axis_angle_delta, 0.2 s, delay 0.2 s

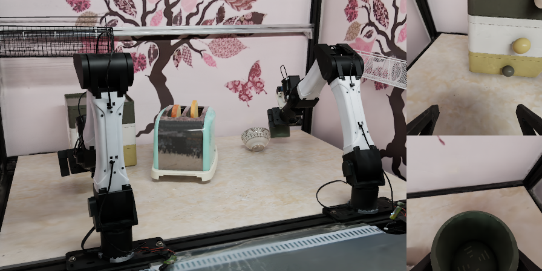R 570 -391 81, 82 -16 -55, -18 -98 2, 76. L 389 329 81, 92 6 -38, 8 -100 3, 94. Camera -784 407 488, 90 -33 -28, -34 -94 0

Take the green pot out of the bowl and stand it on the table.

right position: -0.2 -4.5 2.9; rotation: -0.17 -0.97 -0.15 19.8; gripper: 3.5
left position: 0.0 0.0 0.0
